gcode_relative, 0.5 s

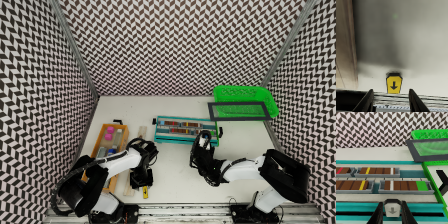R 313 -97 128, 96 -9 -28, -9 -100 2, 21. L 107 190 31, -28 -4 -96, 18 -98 -1, 44. Camera -129 80 883, 63 -1 -77, -1 -100 1

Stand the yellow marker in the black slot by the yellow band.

T1 G91 G1 X0.3 Y-0.1 Z-4.4 A0.0 B0.0 C0.0 S9.4
T2 G91 G1 X0.2 Y0.0 Z-7.9
